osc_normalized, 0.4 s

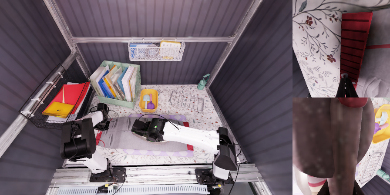R 225 42 155, 51 -6 -86, 85 -9 52, 24. L 278 428 28, 2 40 -92, -3 -92 -40, 0. Camera -44 80 798, 63 1 -78, 1 -100 0

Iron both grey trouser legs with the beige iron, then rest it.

[0.214, -0.565, -0.014, -0.020, 0.024, 0.031, 1.00, 0.000, 0.000, 0.000, 0.000, 0.000, -0.008, 1.00]
